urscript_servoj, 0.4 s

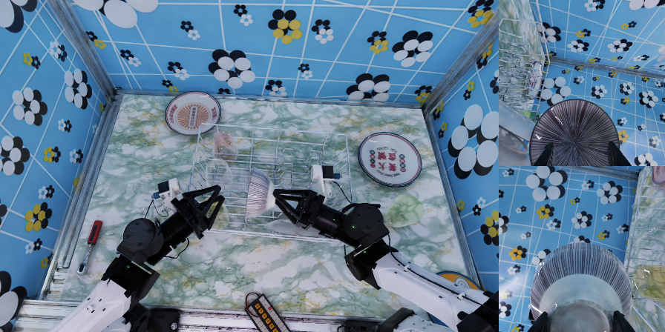R joints 34 78 26 54 -33 81, 267 -21 240, 41 91 3, 16 -4 -99, 48. L joints -26 49 15 34 16 -99, 264 118 239, 73 -69 -2, 13 11 98, 41. Camera 10 39 865, 47 1 -88, 5 -100 1
servoj([0.5905, 1.3566, 0.4460, 0.9481, -0.5688, 1.4192]) # right
rq_move(123) # right
servoj([-0.4612, 0.8628, 0.2589, 0.5945, 0.2870, -1.7341]) # left
rq_move(140) # left

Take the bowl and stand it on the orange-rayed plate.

servoj([0.5850, 1.3472, 0.4563, 1.0560, -0.5589, 1.4189]) # right
rq_move(241) # right
servoj([-0.5621, 0.8782, 0.2367, 0.6427, 0.1885, -1.7518]) # left
rq_move(139) # left
